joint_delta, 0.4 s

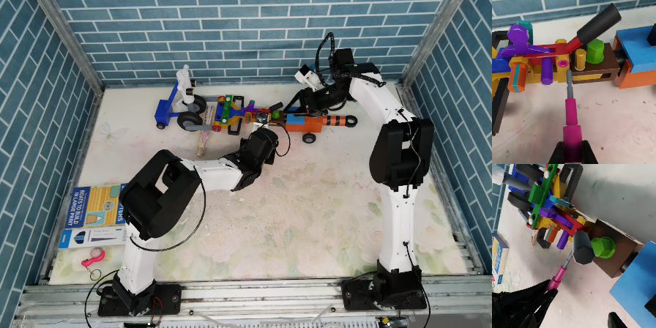R joints 8 136 124 -59 -48 -4, 498 -112 131, 11 76 -63, 38 -62 -68, 55. L joints -44 120 70 15 -26 -17, 440 -17 71, 84 -19 -51, -23 -97 0, 14. Camera -100 31 833, 51 0 -86, -2 -100 -1

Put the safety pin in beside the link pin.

R500500500500500500501 L493508524472472487486
